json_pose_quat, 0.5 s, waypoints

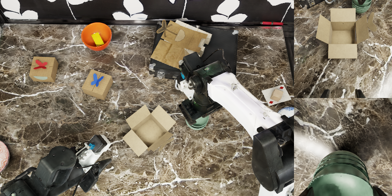R 322 -145 73, -3 -1 -100, 50 -87 0, 67. L 168 131 156, 50 -57 -65, -75 -66 0, 29. Camera -1 -3 939, 40 2 -92, 1 -100 -2
{"right": {"position": [0.322, -0.145, 0.073], "rotation": [0.003, 0.966, 0.257, -0.016], "gripper": 0.067}, "left": {"position": [0.168, 0.131, 0.156], "rotation": [0.173, 0.828, -0.373, 0.380], "gripper": 0.029}}

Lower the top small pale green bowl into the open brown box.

{"right": {"position": [0.322, -0.145, 0.084], "rotation": [0.002, 0.966, 0.257, -0.012], "gripper": 0.063}, "left": {"gripper": 0.030}}
